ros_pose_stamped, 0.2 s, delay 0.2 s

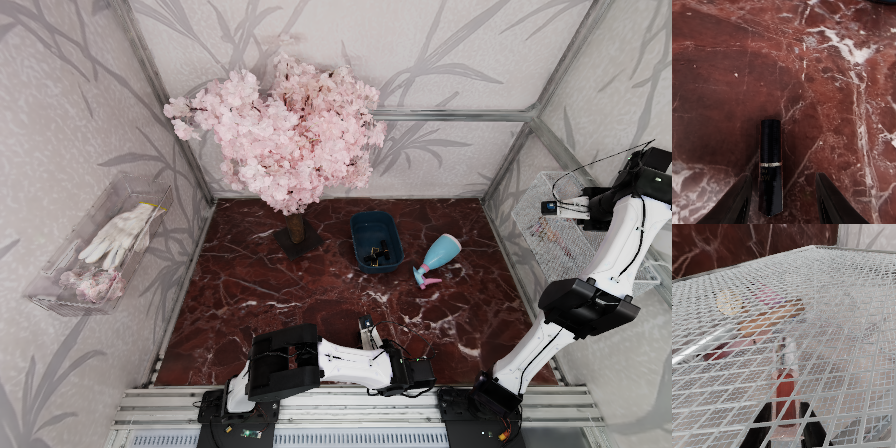R 371 -568 329, 46 -27 -85, 86 -10 50, 22. L 137 -35 45, 63 8 -77, 25 -96 10, 45. Camera -107 69 889, 63 -1 -78, -1 -100 1
right_pose: {position: {x: 0.3708, y: -0.5678, z: 0.3291}, orientation: {x: 0.736, y: 0.617, z: 0.090, w: 0.262}}
right_gripper: {position: 0.0216}
left_pose: {position: {x: 0.1373, y: -0.0346, z: 0.0447}, orientation: {x: 0.931, y: 0.135, z: 0.338, w: 0.007}}
left_gripper: {position: 0.0454}

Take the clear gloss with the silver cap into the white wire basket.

right_pose: {position: {x: 0.3728, y: -0.5678, z: 0.3257}, orientation: {x: 0.737, y: 0.619, z: 0.090, w: 0.257}}
right_gripper: {position: 0.0000}
left_pose: {position: {x: 0.1373, y: -0.0344, z: 0.0446}, orientation: {x: 0.932, y: 0.134, z: 0.338, w: 0.007}}
left_gripper: {position: 0.0443}
